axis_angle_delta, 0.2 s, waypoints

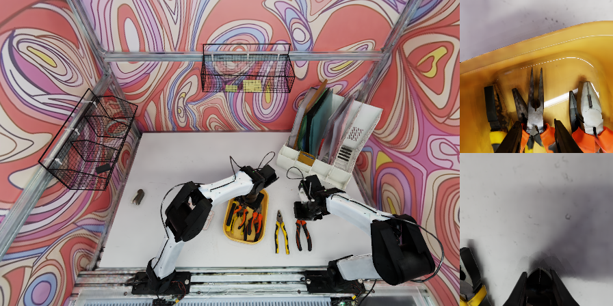R 238 -229 20, 16 12 -98, -1 -99 -13, 24. L 288 -12 49, 19 2 -98, -47 -87 -11, 32. Camera -120 59 885, 63 0 -78, -1 -100 -1

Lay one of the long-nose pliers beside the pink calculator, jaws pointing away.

right position: -0.1 -0.1 -0.5; rotation: -0.28 0.89 -0.35 1.0; gripper: 0.0
left position: 0.4 0.4 -1.9; rotation: -0.07 -0.96 0.26 0.5; gripper: 3.1
